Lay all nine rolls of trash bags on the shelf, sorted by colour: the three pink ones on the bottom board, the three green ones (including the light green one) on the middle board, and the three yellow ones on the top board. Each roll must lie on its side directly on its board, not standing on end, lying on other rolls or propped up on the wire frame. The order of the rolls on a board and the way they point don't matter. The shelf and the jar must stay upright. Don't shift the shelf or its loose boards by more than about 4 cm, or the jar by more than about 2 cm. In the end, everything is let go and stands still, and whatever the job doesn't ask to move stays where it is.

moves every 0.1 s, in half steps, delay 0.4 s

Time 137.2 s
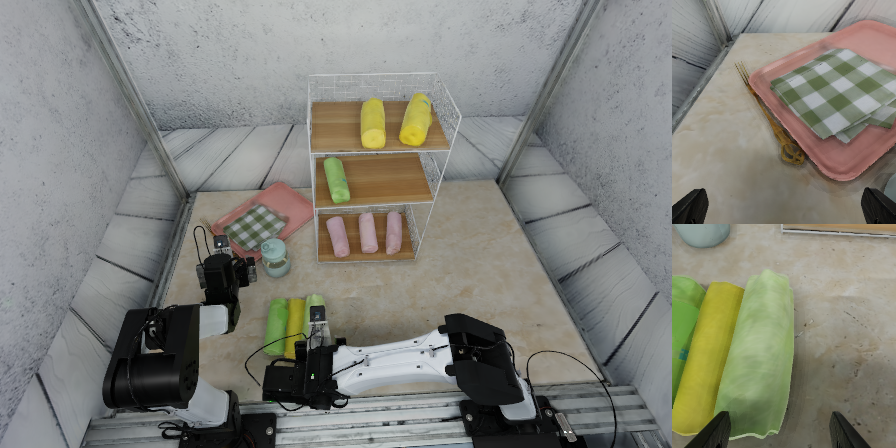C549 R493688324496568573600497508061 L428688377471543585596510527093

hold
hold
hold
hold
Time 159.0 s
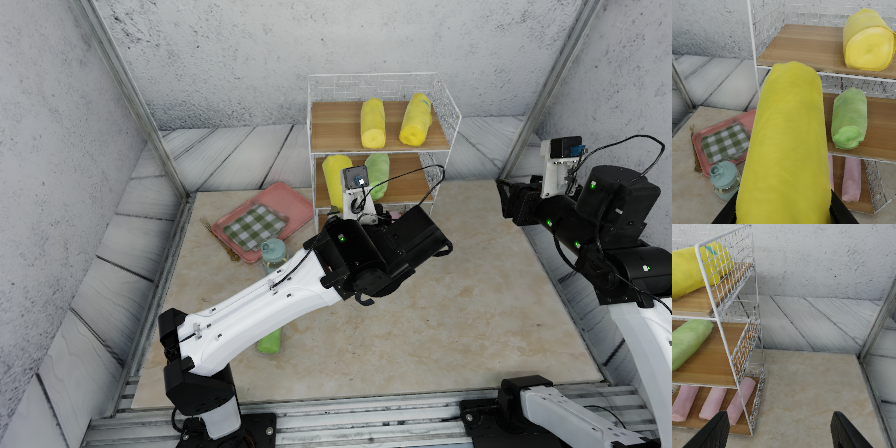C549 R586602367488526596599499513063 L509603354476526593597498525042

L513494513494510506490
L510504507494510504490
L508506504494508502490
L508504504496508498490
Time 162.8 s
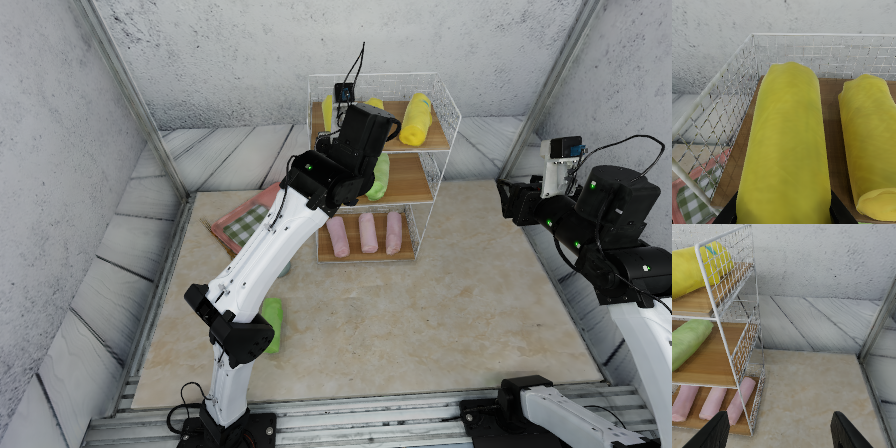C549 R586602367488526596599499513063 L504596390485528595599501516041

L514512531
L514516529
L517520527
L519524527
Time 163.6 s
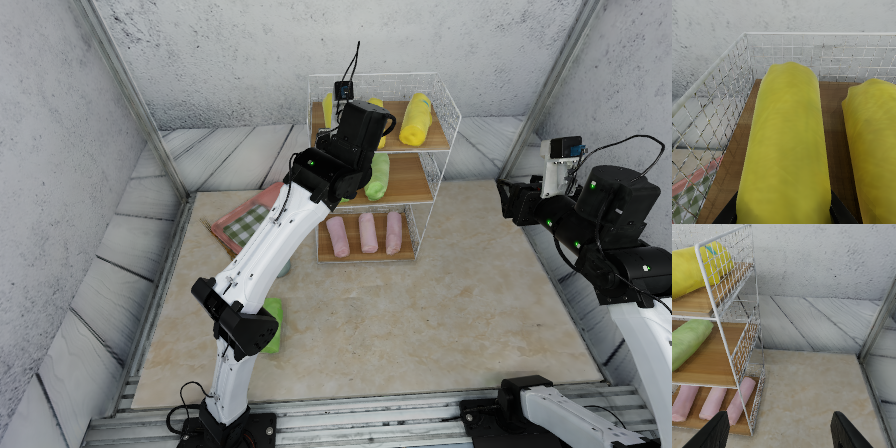C549 R586602367488526596599499513063 L505600396485529595599502515041

L511510513
L511512511
L510512509
L510514507
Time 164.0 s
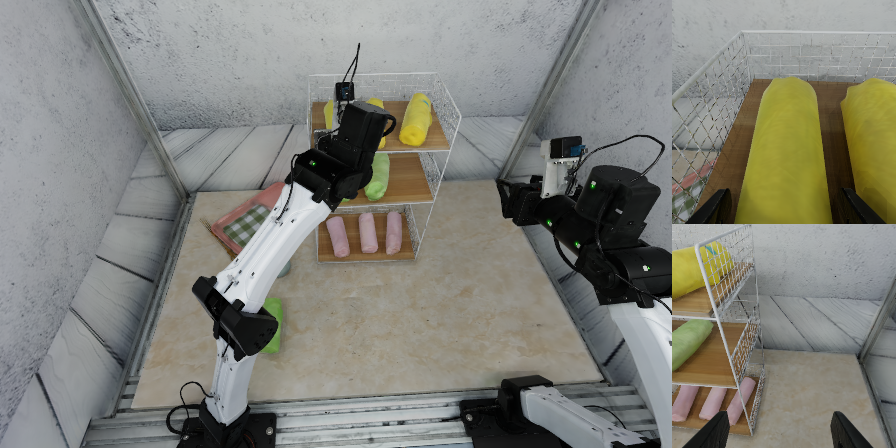C549 R586602367488526596599499513063 L505599396486528595599500515064

L508512506
L506512504
L502508504
hold
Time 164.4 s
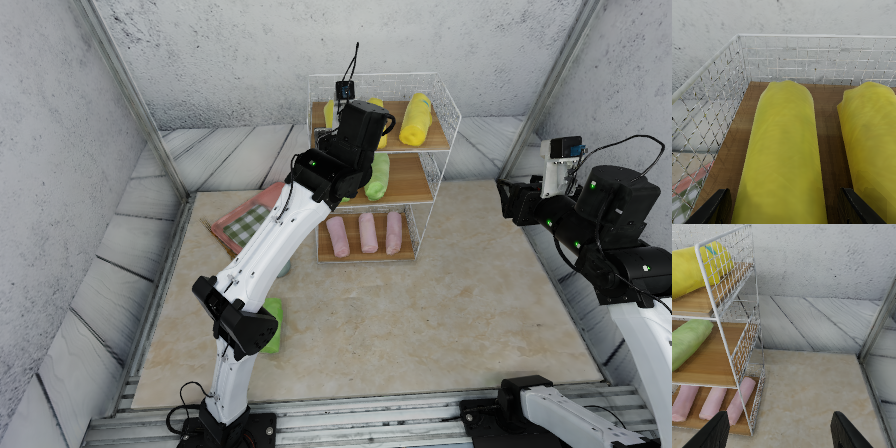C549 R586602367488526596599499513063 L505599397487527595599500513064

hold
hold
L499492486
L499486474
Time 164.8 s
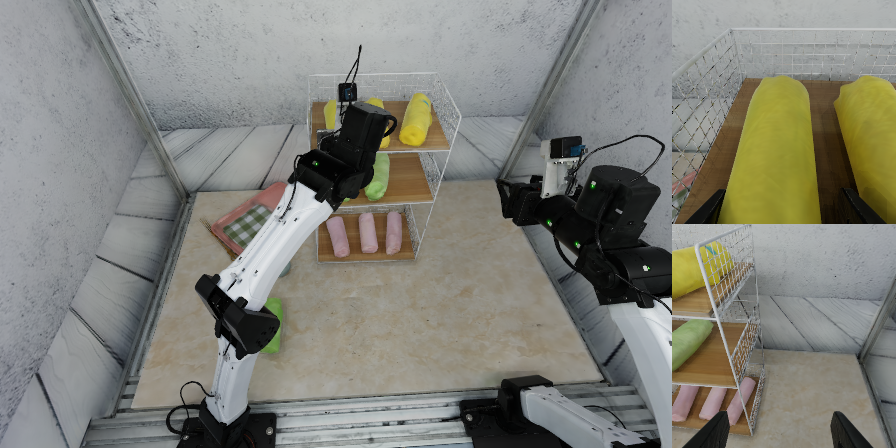C549 R586602367488526596599499513063 L506600398488528595599501513064

L501480450
L498472428
L497466406
L492456393502496496500
L476466390502492494500
L468484394500488494500
L458510399496486496512
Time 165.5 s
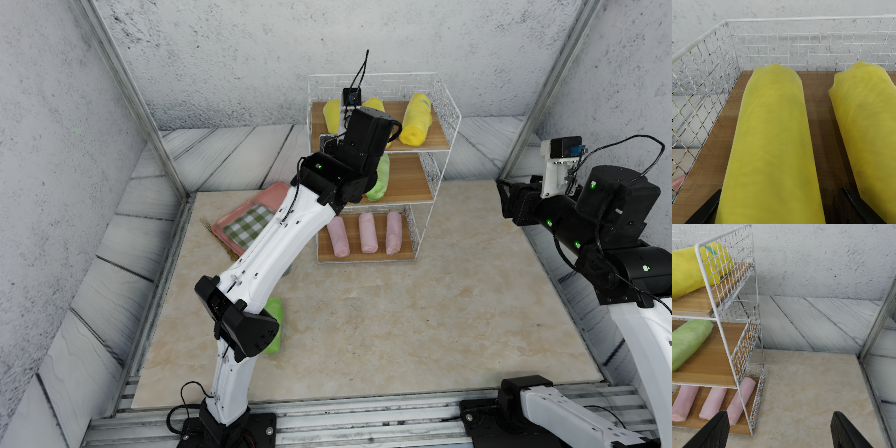C549 R586602367488526596599499513063 L508601394488530595599503512064

L457518407496486496512
L453528413496484494506
L451532417496484494500
L446536421496484494500
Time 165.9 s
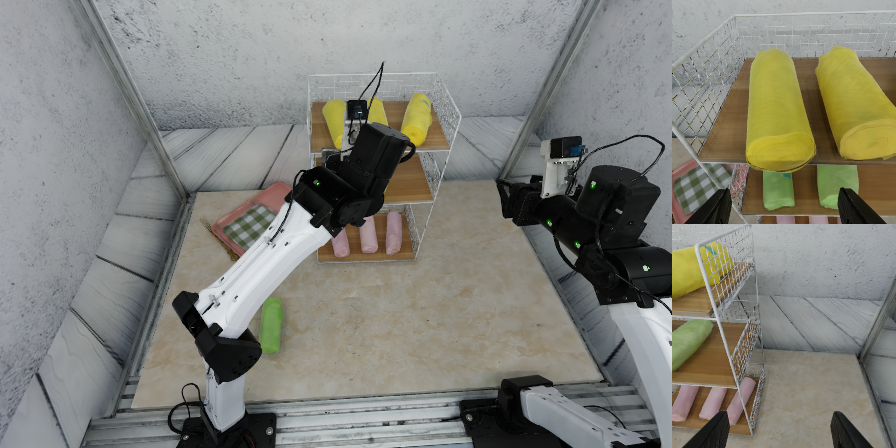C549 R586602367488526596599499513063 L509600377489531594599503511070

L444538425496484494500
L444540429496484494500
L444544431498486494500
L444546433498486494500
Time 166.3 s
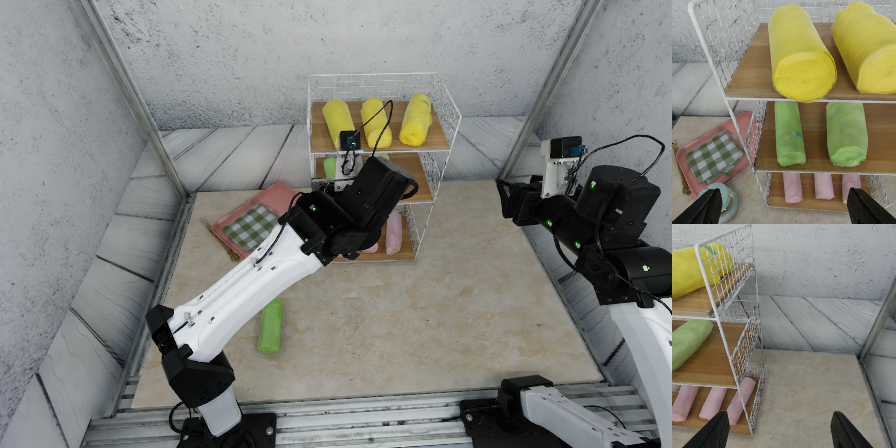C549 R586602367488526596599499513063 L505608366485536592599503515076

L444546435498486494500
L445544439498486494500
L445546439498486496500
L443550441500488498500
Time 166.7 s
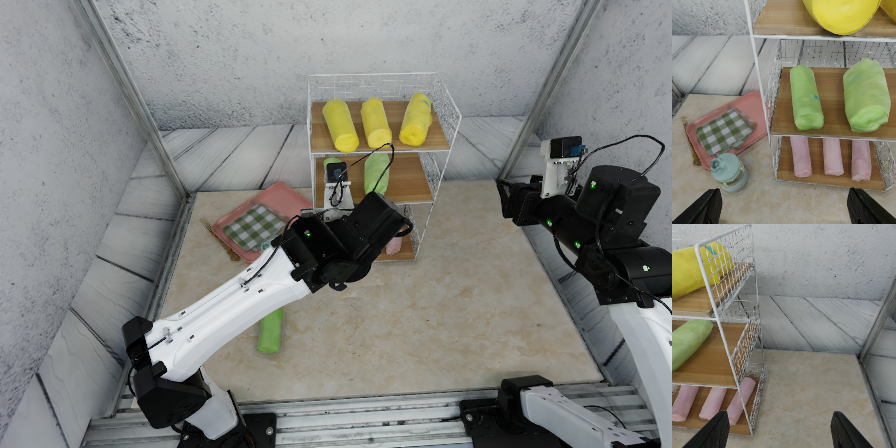C549 R586602367488526596599499513063 L500619356482541589598503518076

L441550441500488498500
L441550443500488498500
L441546447500488496500
L443550449502488498500
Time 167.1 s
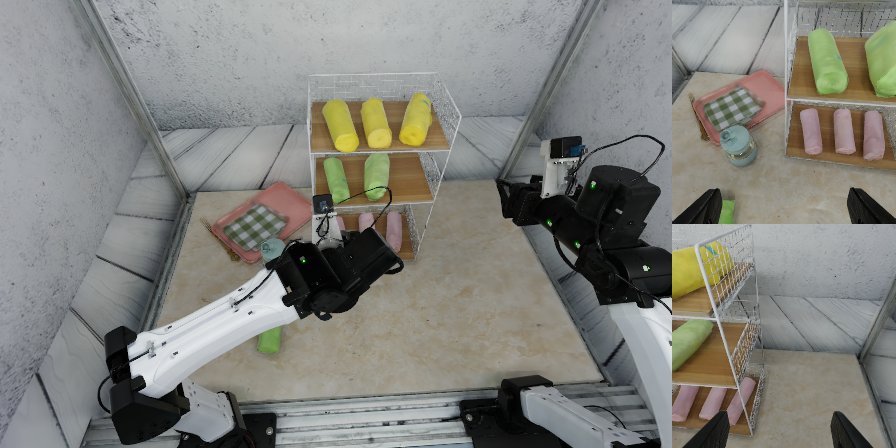C549 R586602367488526596599499513063 L495629347480545587598501522076

L441552449502488500500
L443552449502490500500
L443550451502490500500
L441550453502490500500
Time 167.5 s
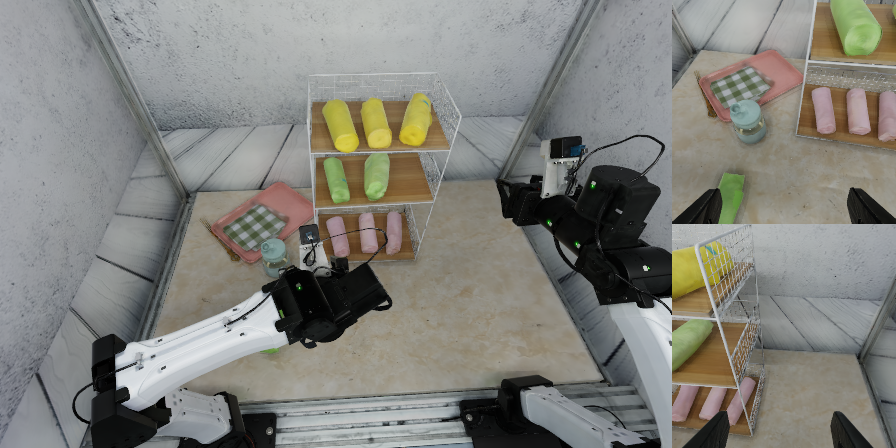C549 R586602367488526596599499513063 L490638341479548585597500524076

L442552455502492500500
L442556457500492500500
L442556457500492500500
L444558459500492500500
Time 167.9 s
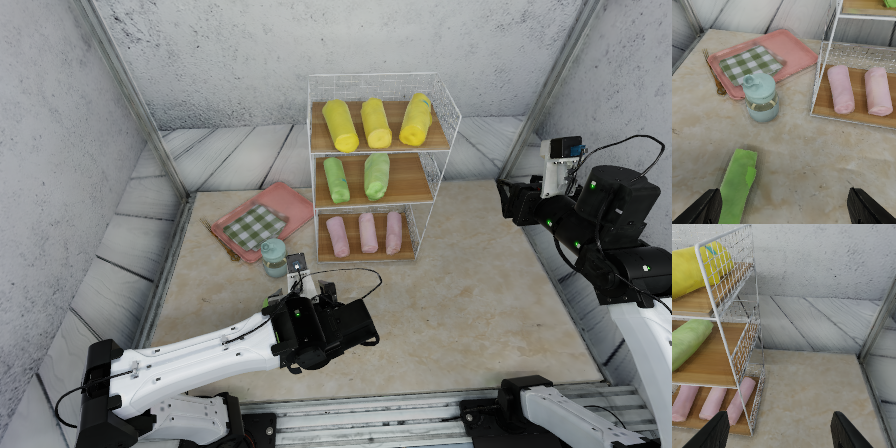C549 R586602367488526596599499513063 L484651332476551582596500528076

L444560459500494502500
L442562463500494502500
L444562465500494502500
L455538477502494502500
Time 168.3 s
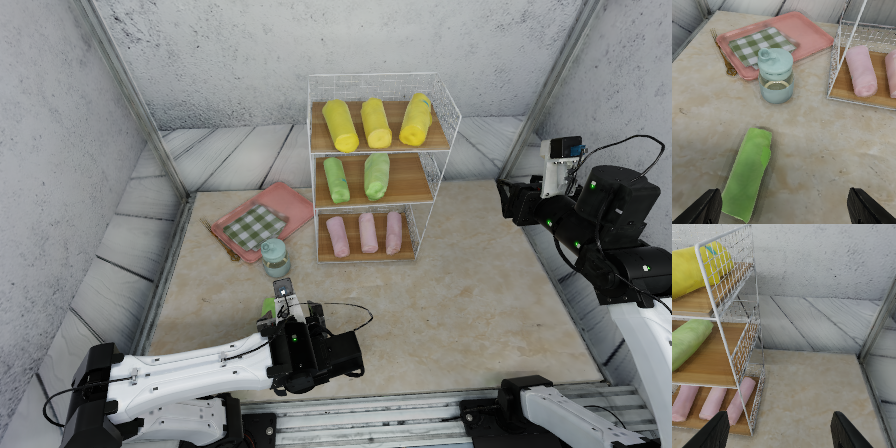C549 R586602367488526596599499513063 L478662326475553581595500530076

L463534484504496500500
L467530488506496500500
L465534488506498502500
L472522492
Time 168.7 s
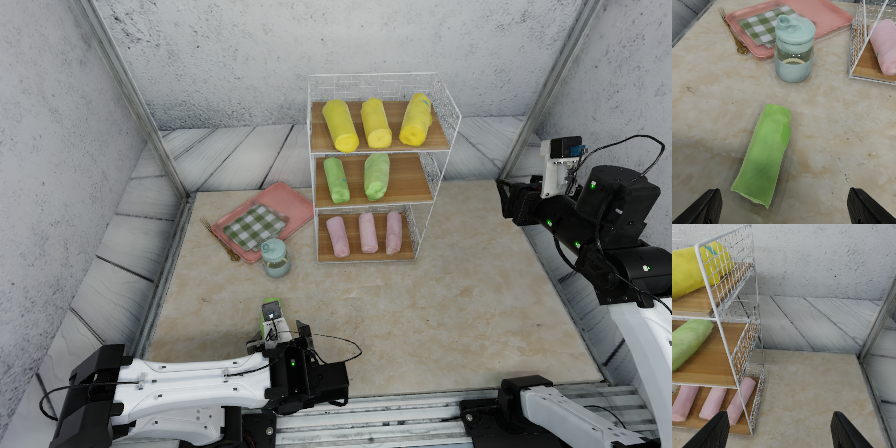C549 R586602367488526596599499513063 L471673321473554580595501531076

L476516497506498502500
L480514501506500502500
L478514501506500506500
L480510503508502506500
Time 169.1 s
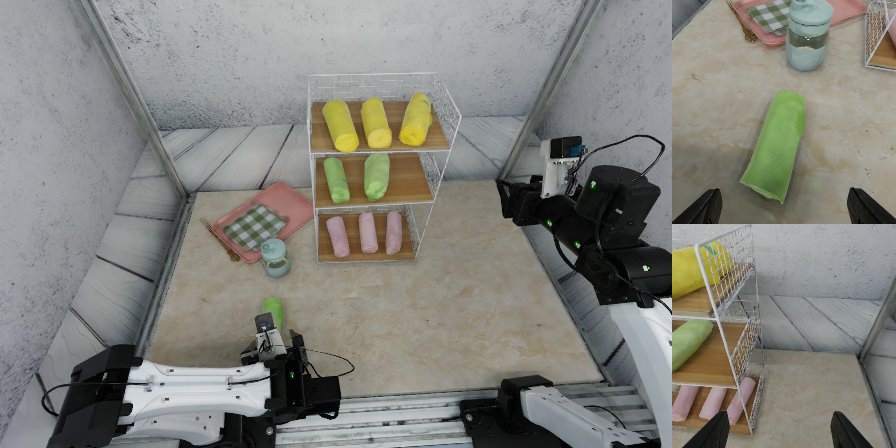C549 R586602367488526596599499513063 L468679319472553580594500533076

L482506503508502506500
L482506503508502508500
L482504505510502509500
L482500505510502509500
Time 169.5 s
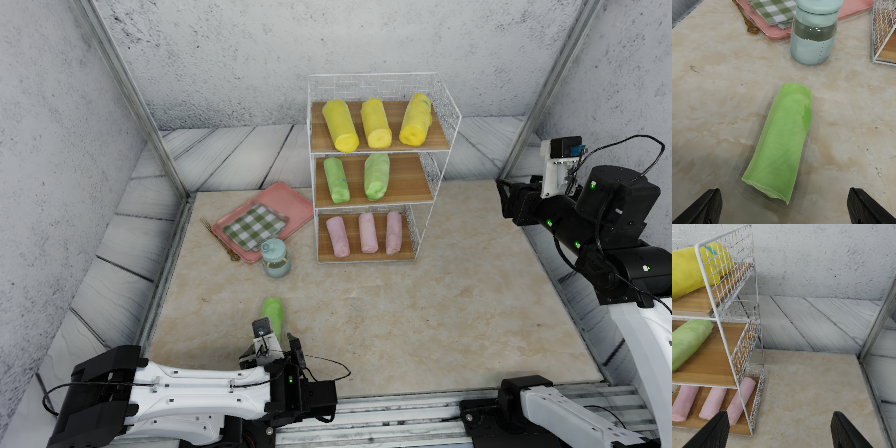C549 R586602367488526596599499513063 L467683319472553580594499534076

L482492505510502509500
L486486505510502509500
L486484505510502509500
L484484505510502509500
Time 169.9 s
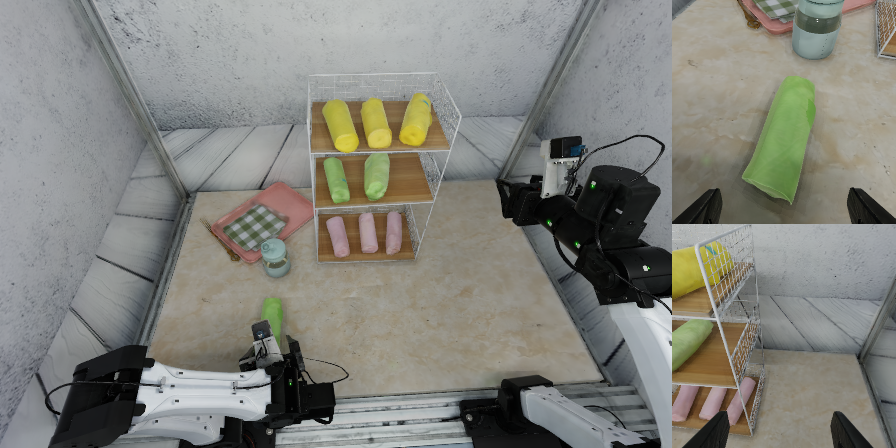C549 R586602367488526596599499513063 L466687319472553580594499534076

L484484505508502508500
L484486503507502510500
L486488501504502508500
L490492499502500508500
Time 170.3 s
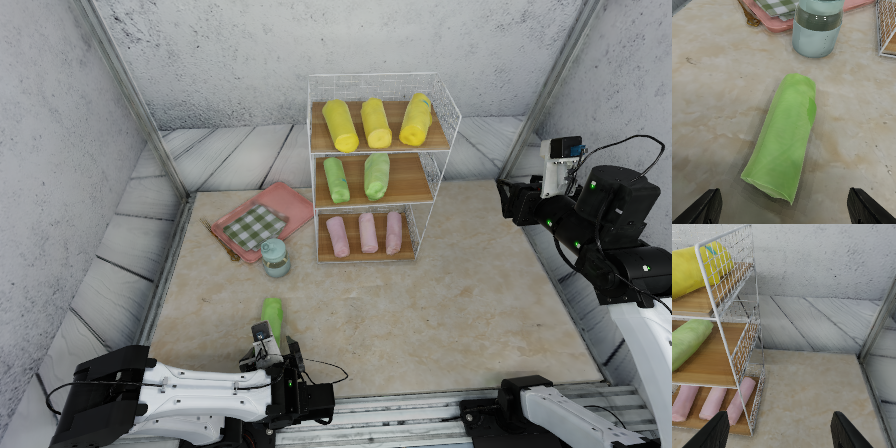C549 R586602367488526596599499513063 L466687319472553580594498534076

L494496500
hold
hold
hold
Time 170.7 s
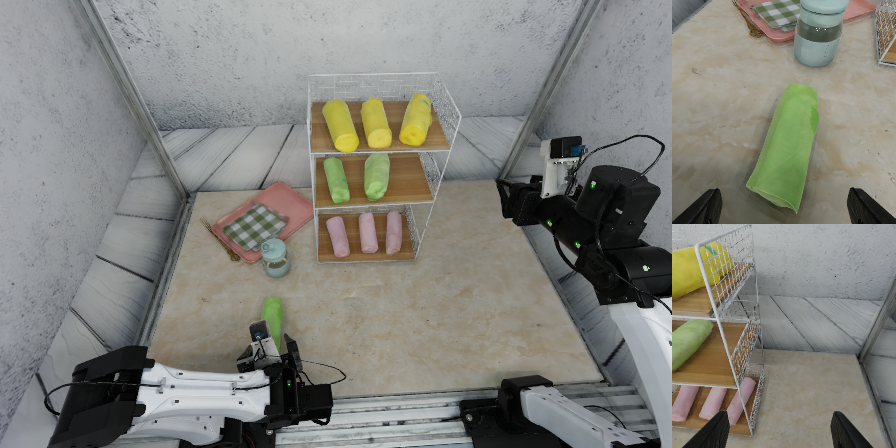C549 R586602367488526596599499513063 L464685319471549582594499533076

hold
hold
hold
hold
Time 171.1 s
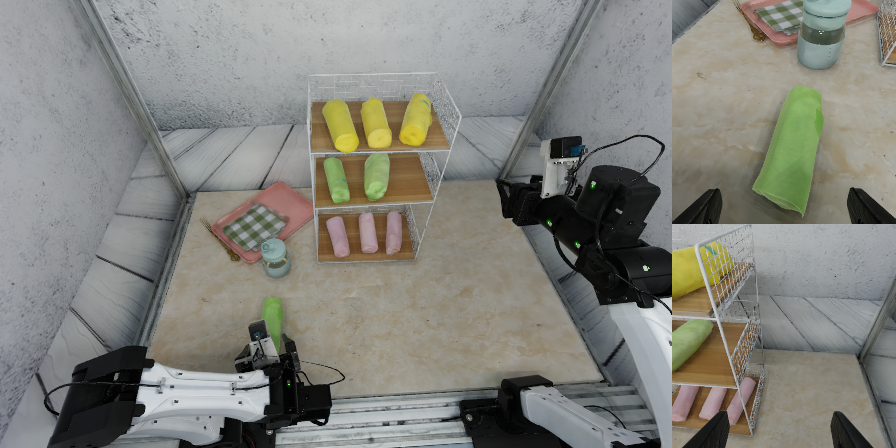C549 R586602367488526596599499513063 L463685319470549582594501533076

L499510510504500498500
L497520520508500500500
L492532530512500501500
L492540534514502503500
L500540534516504501500
